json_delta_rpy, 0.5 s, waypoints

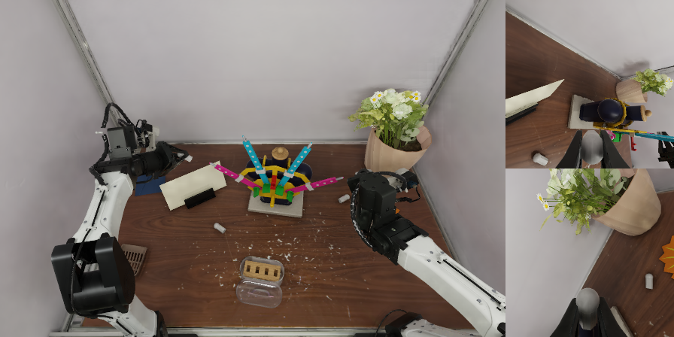R 369 -247 266, 92 -25 -30, -39 -46 -80, 18. L 449 262 264, 64 -60 -47, -2 -63 78, 19. Camera -126 46 885, 65 1 -76, 0 -100 -2

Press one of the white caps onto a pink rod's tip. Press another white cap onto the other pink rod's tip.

{"right": {"position": {"x": 0.5, "y": 21.7, "z": -1.0}, "rotation": {"roll": -3.2, "pitch": -3.5, "yaw": 0.6}, "grip": 0.00}, "left": {"position": {"x": -5.0, "y": -43.5, "z": 3.4}, "rotation": {"roll": -3.9, "pitch": -1.0, "yaw": -5.3}, "grip": 0.00}}
